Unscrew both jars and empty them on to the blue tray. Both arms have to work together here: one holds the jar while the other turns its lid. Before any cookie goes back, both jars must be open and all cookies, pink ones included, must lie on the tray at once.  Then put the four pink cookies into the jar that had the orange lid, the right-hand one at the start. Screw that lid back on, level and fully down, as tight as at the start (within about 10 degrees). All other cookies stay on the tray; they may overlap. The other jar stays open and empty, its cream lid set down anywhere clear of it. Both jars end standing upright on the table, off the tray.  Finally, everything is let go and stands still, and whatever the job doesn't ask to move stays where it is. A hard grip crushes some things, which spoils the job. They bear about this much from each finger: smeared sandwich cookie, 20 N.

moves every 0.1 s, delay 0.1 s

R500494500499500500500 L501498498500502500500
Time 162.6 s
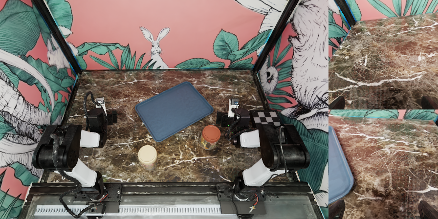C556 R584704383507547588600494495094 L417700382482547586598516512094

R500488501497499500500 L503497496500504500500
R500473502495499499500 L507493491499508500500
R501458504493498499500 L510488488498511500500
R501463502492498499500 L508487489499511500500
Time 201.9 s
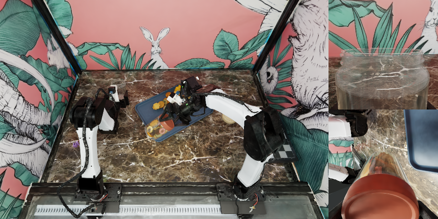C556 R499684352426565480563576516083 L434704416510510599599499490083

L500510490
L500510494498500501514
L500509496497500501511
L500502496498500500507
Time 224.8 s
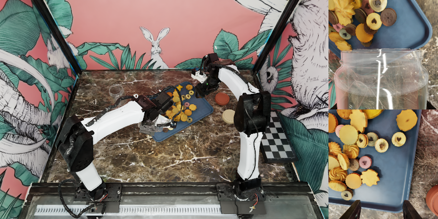C556 R547695403482596520584505554053 L481688357486593535480532407082

R484506496494519496500 L522491496494494463490
R484508497494519496500 L522490496494494462490
R484514496492519496500 L523487496495495462490
R483519495491519495500 L524486497495495462490
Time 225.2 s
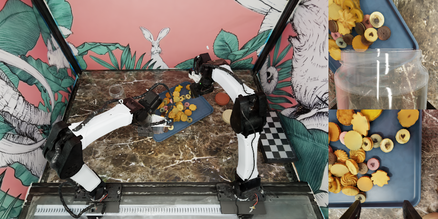C556 R542694400487597519592504539053 L482690353509596526495527404082

R483521494490519495500 L526484497496495462490
R483520493490519495500 L526482498496496461490
R484518492491520495500 L526481498496496461490
R486519492491520494500 L525478500496496461490
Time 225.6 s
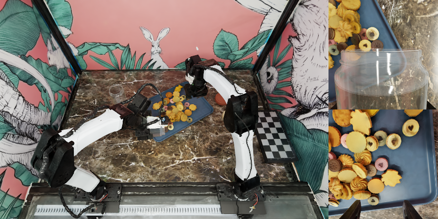C556 R536697398492599513597504524053 L483692350532593520507518402082

R487520493491519494500 L526477500497496461490
R491523495491518494500 L525475500498497462490
R495524496491516494500 L524473501499498465490
R499524496492514494500 L522471504500498468490
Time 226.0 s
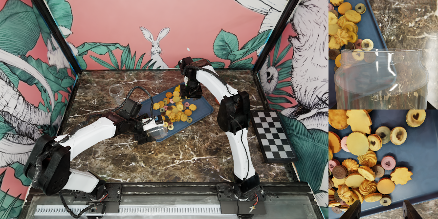C556 R532700396497600508600502508053 L484694347554583515518506402082

R500519497494510495500 L520470507502499475490
R500518497495509496500 L517471506503500477490
R499518499496508496500 L516472505503500478490
R498520500495508496500 L513474503502500477490
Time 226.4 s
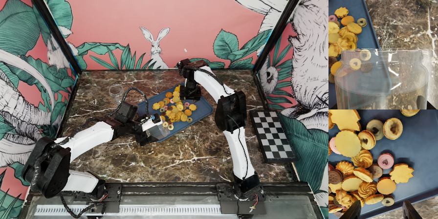C556 R533702394500600503600500498053 L487693346566573514522500402082

R498520500495507496500 L512474504502500479490
R499519499496506496500 L512473505504500481490
R500516497496504496500 L512472506505501484490
R499514498497502496500 L510473506506501487490
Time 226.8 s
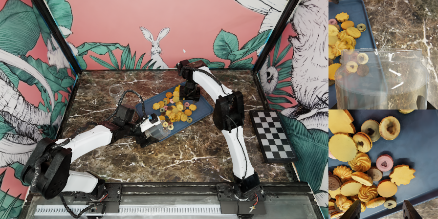C556 R533704394501600501600499492053 L487694345573567514524494403082

R499514498497501497500 L509474506506502489490
R499514499498501497500 L508476506505502490490
R499514499498501497500 L507477505505502491490
R499514499498501497500 L506480505505502492490
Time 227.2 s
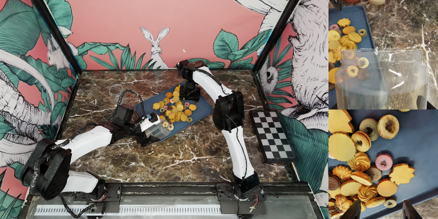C556 R533705394501600500600499491053 L488692346576563515524494403082

R499513499498501497500 L505484504504501494490
R499509500 L504491503502501496490
R500502501 L502496502
R500497502
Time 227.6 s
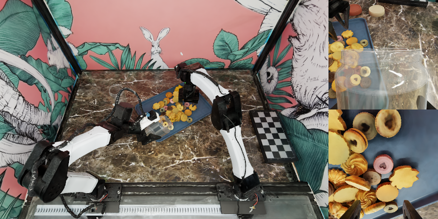C556 R533709393504600497599496491053 L490687346580558515522496403082

R500496502
R500497501
R501498500
hold
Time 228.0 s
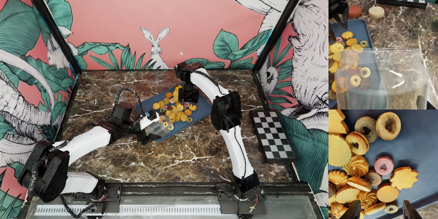C556 R532708394504600499599496490053 L490687346581557515522496402082

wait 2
R501501503
R502503507500498500500
R503508514500498500483
R505514517499497500483 L499502500
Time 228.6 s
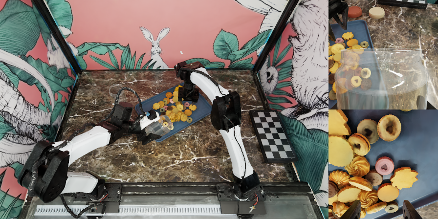C556 R532707395503600500599497490049 L490687347581557516522496402082

R505518515498497500492 L499502500
R508515509497497499500 L499502500
R508512506498498499500
R506509505
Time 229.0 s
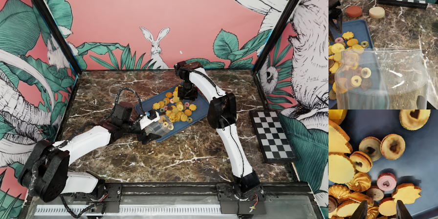C556 R532711400504600499600496492036 L490687347581557515522496402082

R504510506499498500500
R505512507
R506513507
R506513504
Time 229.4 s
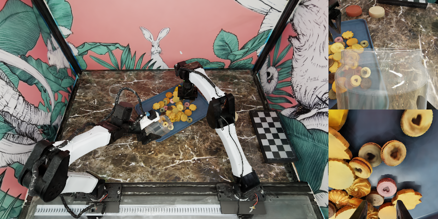C556 R532713401503600500600497493036 L490687347580557515522496402082

R505511503
R503508502
R503508502
R503507502
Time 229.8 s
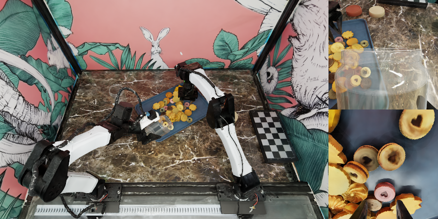C556 R533715401504600499600496493036 L490687347580558515522495403082

R503507502
R503507501
R503507501
R503506501
R502503502
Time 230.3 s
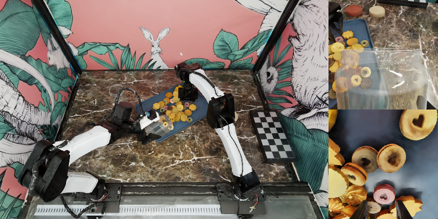C556 R533716401504600498600496494036 L490687347580558515522496403082

R501501502
hold
hold
R499502500
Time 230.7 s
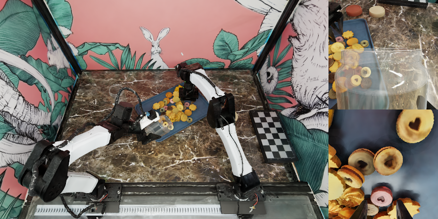C556 R534716402504600498600496494036 L490687347580558515522496403082

R499503500
R499505500
R499508499
R499508499
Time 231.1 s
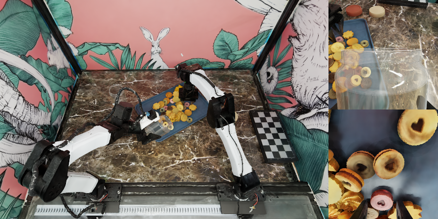C556 R534718402504600498600496494036 L490687347580558515522496403082

R498506501
R498505501
R498503501
R498503500
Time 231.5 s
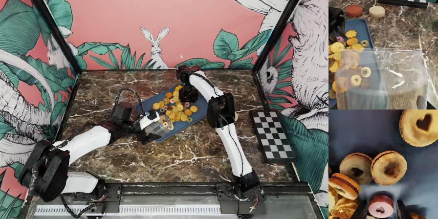C556 R534720402504600498600496494036 L490687347580558515522496403082

R498503500
R498503500
R498503500
R498503500
R499503500
R499503500
R499503500
R499503500
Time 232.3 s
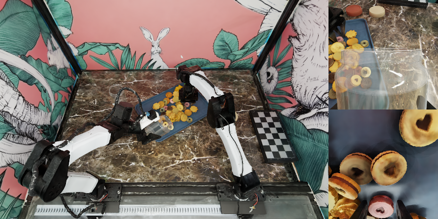C556 R534720402504600498600496494036 L490687347580558515522496403082

R499503500
R499503500
R499503500
R499503500500499500495
R499503500500499500495
R499503500500499500493
R500503499500500500493
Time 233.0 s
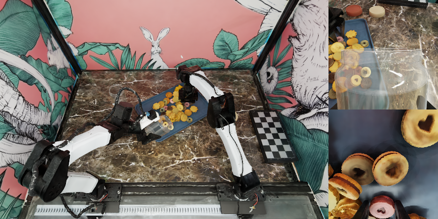C556 R534720402504600498600496494031 L490687347580558515522496403082

R500503499499500500493
R500503499499500500493
R500498499499500500495
R500494499499500500495
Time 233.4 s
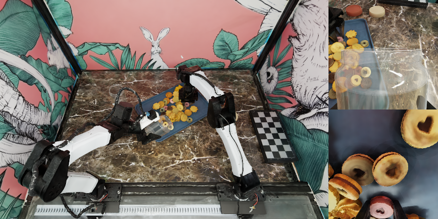C556 R534720402504600499600496494028 L490687347580558515522496403082

R500481500500500500506
R500467500501500500500
R498452494502499503500
R497442486501499504500
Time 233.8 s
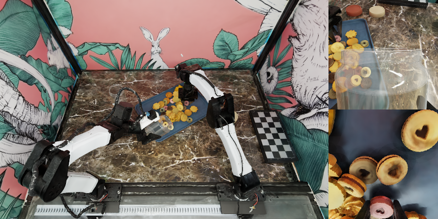C556 R533717404503600501600497494028 L490687347580558515522496403082

R492439470497498508500
R485429461496497513500
R487434469499497512500
R480435461500496516500
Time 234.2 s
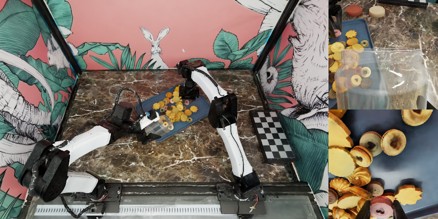C556 R532710399499600496600501495028 L490687347580558515522496403082

R473441452499495520500
R472448447498494521500
R469446456502494522500
R470449463504495522500
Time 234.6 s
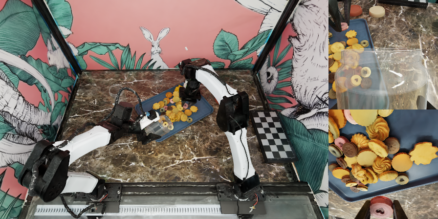C556 R526697383483598489599516497028 L490687347580558515522496403082

R477459474504497517500
R479463471503497517500
R479464467502497518500
R479462458501496519500
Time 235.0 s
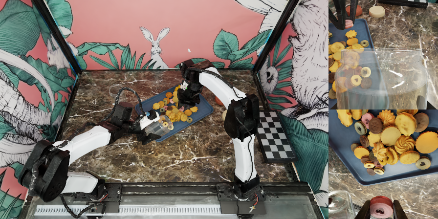C556 R520691374470595488595531500028 L490687347580558515522496403082

R481462468503497516500
R479461472503498517500
R479464474502498516500
R480467473501498515500
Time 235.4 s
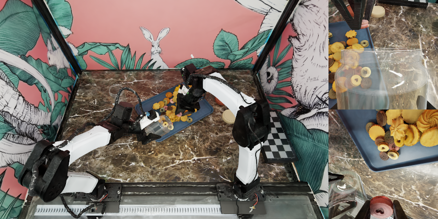C556 R516686364458590486591542503028 L490687347580558515522496403082

R481467475501499514500
R484468480502499513500
R486470484502500512500
R487471487502500510500
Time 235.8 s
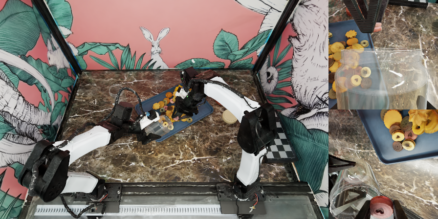C556 R511684357451586484586550504028 L490687347580558515522496403082

R487473487502499509500
R488473488502499509500
R489473487502499509500
R490473488501500508500
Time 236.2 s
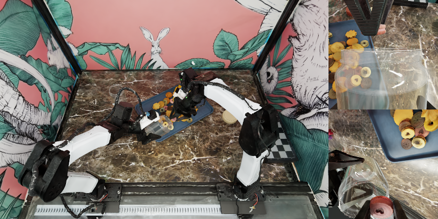C556 R508682355447583483584555505028 L490687347580558515522496403082

R490472488502499508500
R492474490502500507500
R494475491502500506500
R496477492502500506500
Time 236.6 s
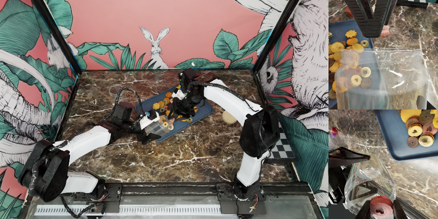C556 R506681354444581483582557505028 L490687347580558515522496403082

R497478493502500505500
R497478493502500505500
R497477493502500505500
R497480494502499504500
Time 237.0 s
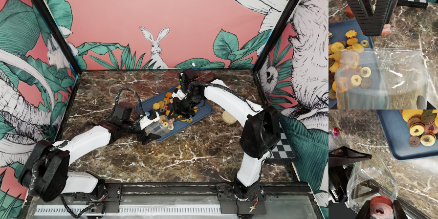C556 R506679354443580483581558504028 L490687347580558515522496403082

R498486495501499503500
R499494498
R499498501
R499498502
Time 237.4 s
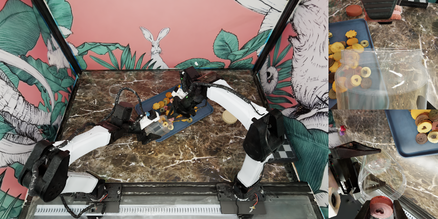C556 R505676352441579484579561506028 L490687347580558515522496403082

R499499502
hold
R500502501
R500502501
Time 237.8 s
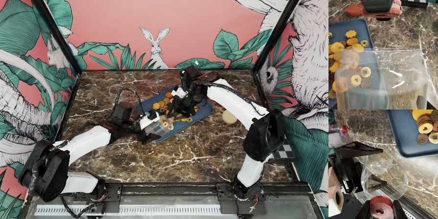C556 R505675352440579484579561506028 L490687347580558515522496403082

R500502501
R500503501
R500503501
R500503500
R499505500
R497506500
R493512499
R488518497
R485525496
R484529497
R486526500
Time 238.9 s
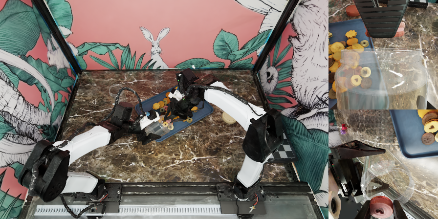C556 R501678350440578483578562507028 L490687347580558515522496403082

R489522502
R494515503501502498500
R496511503
R500507502501501499514
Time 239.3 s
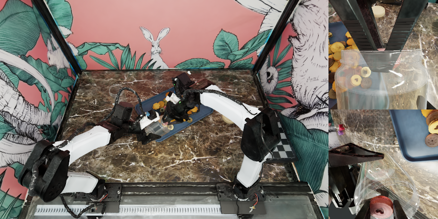C556 R498682350440578483579561506028 L490687347580558515522496403082

R503504502501501499511
R509495504501500500506
R513484504 L502500498
R519480511503496501500 L501500498
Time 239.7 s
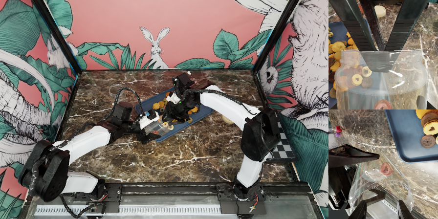C556 R499683351442580485580560505039 L489687347580558516523495403082

R523479517506493501500
R522491524510487499514
R519508526511482497514
R516521529513478496508
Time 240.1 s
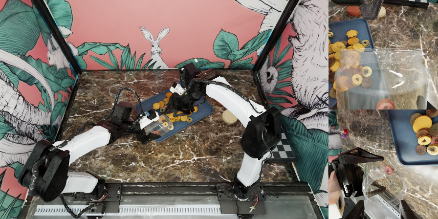C556 R504674358440579488578561515048 L489687347580558516523495403082

R516525531515477496500
R517523534517476496500
R516520535519475496500
R516520536519475496500
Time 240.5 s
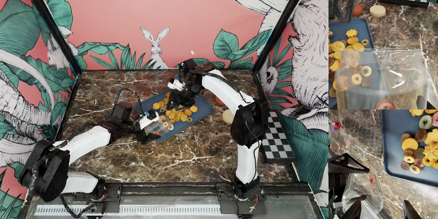C556 R507680370444582487573556538052 L489687347580558516523495403082

R517522535519475496500
R518524534518475495500
R518525534518475495500
R517526534518475495500
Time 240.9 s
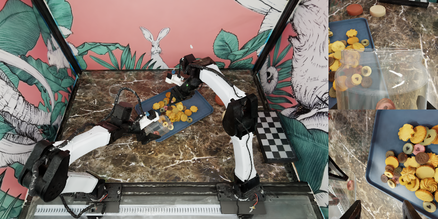C556 R508683381448585491564546561052 L489687347580558516523495403082

R517527534518475495500
R518528534517475495500
R518528534517476495500
R518528533517476495500
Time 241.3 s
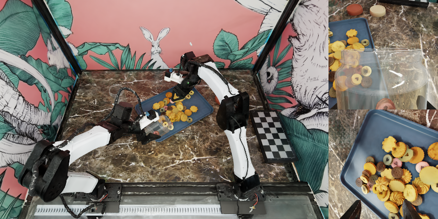C556 R510689393451587496548531582052 L489687347580558516523495403082

R518528531517476495500
R515522521512482496500
R515522517511484496500
R514522515511485496500
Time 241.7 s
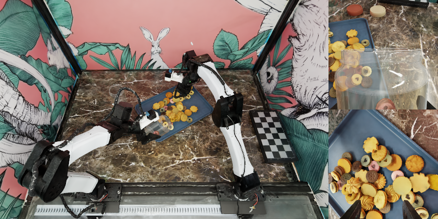C556 R512695405453588502528513595052 L489687347580558516523495403082

R512522517512486497500
R510522514508490497500
R510525511505491496500
R509525509504491496500
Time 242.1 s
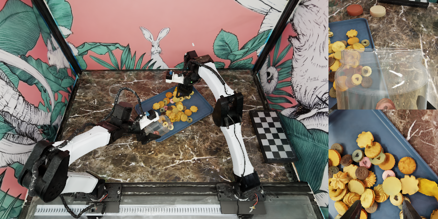C556 R513697408453588506516502599052 L489687347580558516523495403082

R509524508504492496500
R509520507504492496500
R509518507504493497500
R509520505503494497500
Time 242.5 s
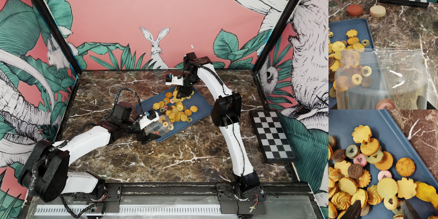C556 R513700410454589506508497600052 L489687347580558516523495403082

R509521504502495497500
R509521502501496496500
R509515502501497497500
R509512502500499497500
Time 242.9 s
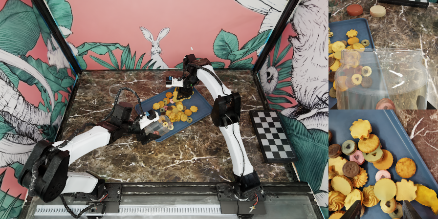C556 R513703410455589506503494600052 L489687347580558516523495403082

R509511500
R509510500
R508510500
R508509500
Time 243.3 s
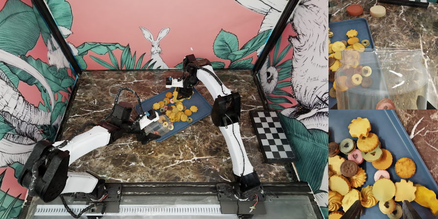C556 R513704411455589507502493600052 L489687347580558516523496403082

R507508500
R506507499
R503506499
R501502499
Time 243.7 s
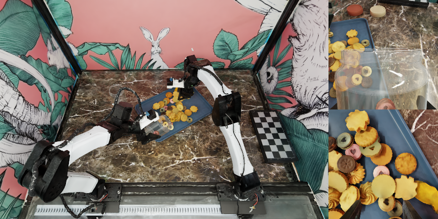C556 R515706411457590506502494600052 L489687347580558516523496403082

hold
hold
R498500500500502500500
R497500500500504500500
R495499498499510499495
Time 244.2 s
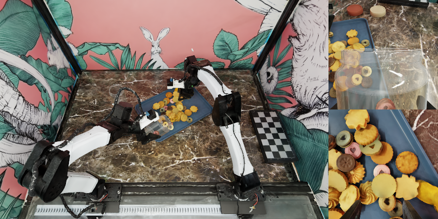C556 R516707411457590506502494600052 L489687347580558516523496403082

R493494498499515498495
R490484500500522497493
R483473503503525497493
R481470503504528497493
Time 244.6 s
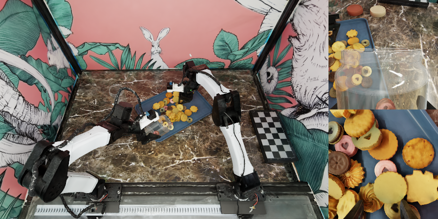C556 R517714409463593505516501599044 L489687347580558516523496403082

R482473502503530497493
R485477501501531497493
R486479502501532497493
R487480502501532496493
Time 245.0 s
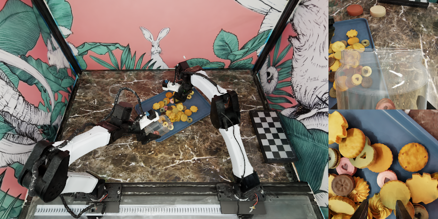C556 R513713408470595511537501593035 L489687347580558516523496403082

R487479500501532496493
R486478500501532496493
R487477500501532497493
R488483502501529497493
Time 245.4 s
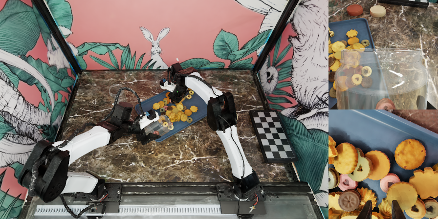C556 R511712407481597517564499577023 L489687347580558516523496403082

R492496501499526497493
R496509502498519497493
R499517501498514497493
R499516502499509498494
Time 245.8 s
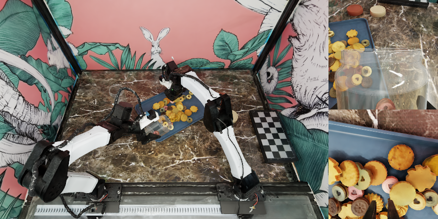C556 R509710408487597520579498562013 L489687347580558516523496403082

R498509502500506499495
R496507503501504500500
R496508504
R496510505
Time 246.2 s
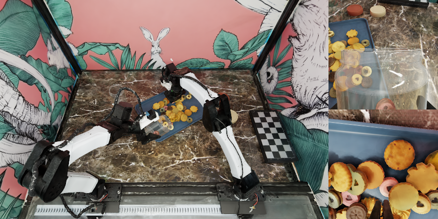C556 R510713408489598519582498558004 L489687347580558516523496403082

R496511505
R496510505
R496508505
R496505504
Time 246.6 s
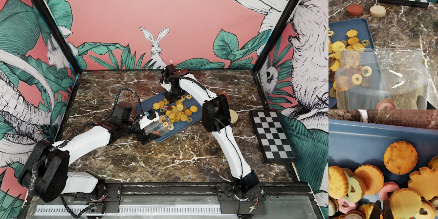C556 R510716408489598519582498558003 L489687347580558516523496403082

R496501504
R496498505
R496498504
R496498504
